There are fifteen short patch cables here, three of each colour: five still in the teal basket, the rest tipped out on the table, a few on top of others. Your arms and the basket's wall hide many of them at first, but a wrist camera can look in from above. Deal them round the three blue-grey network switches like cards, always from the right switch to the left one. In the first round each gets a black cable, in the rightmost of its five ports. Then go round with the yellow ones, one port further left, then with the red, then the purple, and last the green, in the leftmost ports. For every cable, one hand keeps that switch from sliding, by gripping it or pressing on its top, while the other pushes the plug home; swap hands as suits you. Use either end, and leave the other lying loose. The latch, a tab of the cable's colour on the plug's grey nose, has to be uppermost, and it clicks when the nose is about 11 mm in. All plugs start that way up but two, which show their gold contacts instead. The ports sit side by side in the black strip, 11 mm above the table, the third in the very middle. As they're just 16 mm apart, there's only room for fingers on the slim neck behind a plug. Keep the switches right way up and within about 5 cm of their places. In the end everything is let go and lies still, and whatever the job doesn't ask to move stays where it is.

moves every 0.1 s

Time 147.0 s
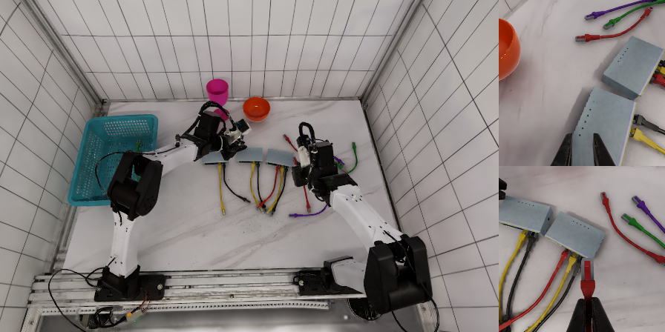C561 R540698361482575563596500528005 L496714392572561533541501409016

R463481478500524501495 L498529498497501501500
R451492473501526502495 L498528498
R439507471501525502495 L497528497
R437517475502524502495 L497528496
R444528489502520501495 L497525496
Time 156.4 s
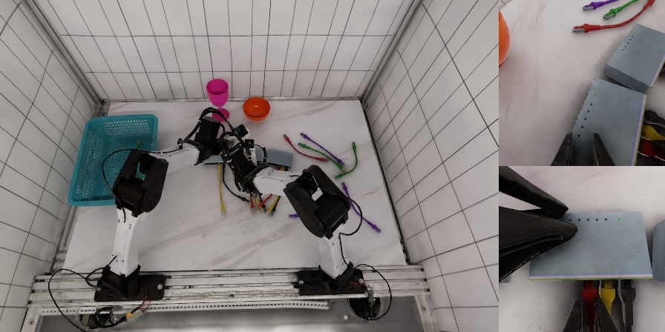C561 R501725375501575566600499499010 L497721392574559533540501408016

R501494495501500500500 L497511496496499503500
R501488496502500501500 L497511496496499503500
R499470498505500504500 L496512494495499504500
R498452500509500507500 L495512492494499505500
R494442502510498509500 L495500491493499505500
R492442502510495509500 L494488491492499506500
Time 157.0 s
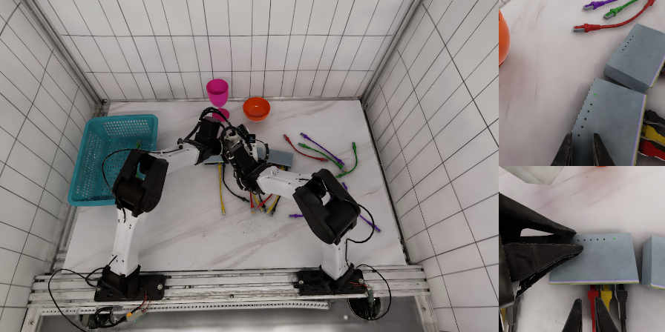C561 R500714377496570571600506500010 L497721392573560532540500408016

R500462505505487504500 L496472495494499505500
R507479508501479500500 L499456498497500502500
R532491518497472496513 L501454500
R549497525495466494513 L503452503503500498500
R560498531495463493508 L504453504505500496500
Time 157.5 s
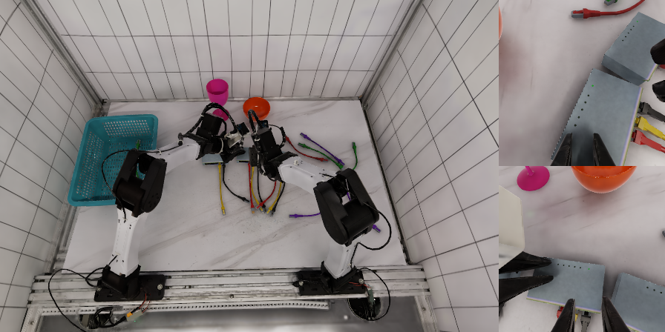C561 R514710386483572567598505519023 L495721391569567527541495409016

R561499532496460493500 L505453505507501495500
R555501535498463494500 L505452506508501495500
R551511536498467495500 L506452506508501495500
R536522525497475496500 L506452506508501494500
R522523516497482498500 L506452507508500494500
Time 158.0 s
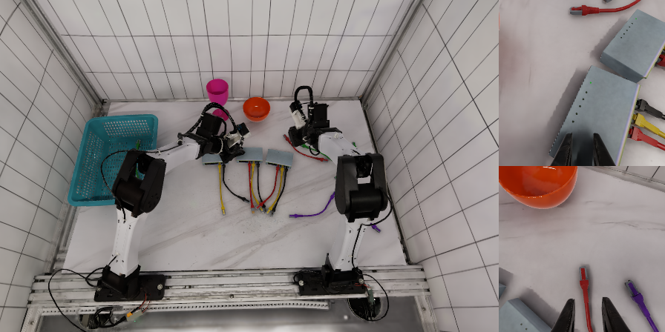C561 R544712406472575560590499544023 L494720390568569526541494409016

R503519502497487500500 L507454508508501494500
R490513496498490501500 L508457509509500494500
R488507493498493502500 L507466509508501494500
R490504494498495502500 L505480505505501496500
R491504494498496502500 L503494504502500497500
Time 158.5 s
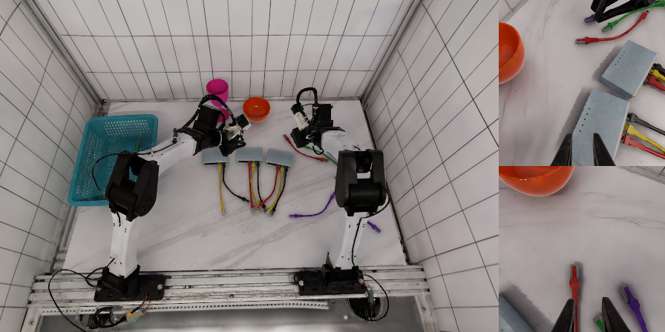C561 R545715407468575558587499550023 L496709392571564531541499409016

R491504494498496502500 L503501501
R491504494498496502500 L502503500
R492504494498496502500 L501504499
R493504494498497501500 L500505499
R494504495498498501500 L500506499
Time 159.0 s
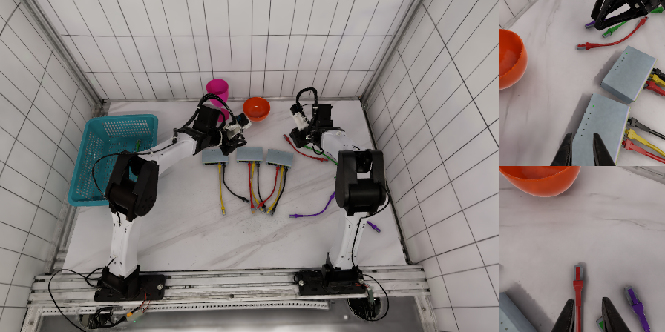C561 R544715407466575557586500552023 L496707393572562532541500409016

R495504495 L499506499
R497504496 L499506498
R499504497 L499506498
R501503498 L499506498
R501502499 L499506499
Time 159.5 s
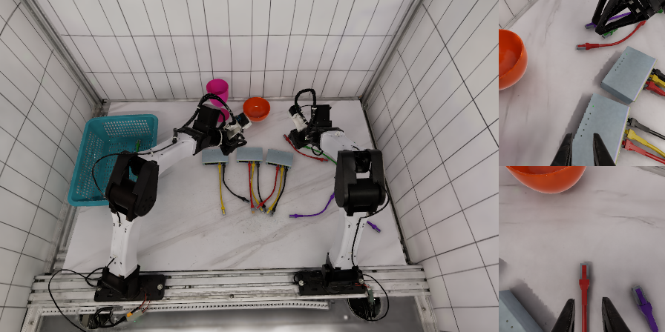C561 R542716406465576555585501553023 L496707393572562532541499409016

L499506499
L499506499
L499506498
L499506499
L500505499
L500503500
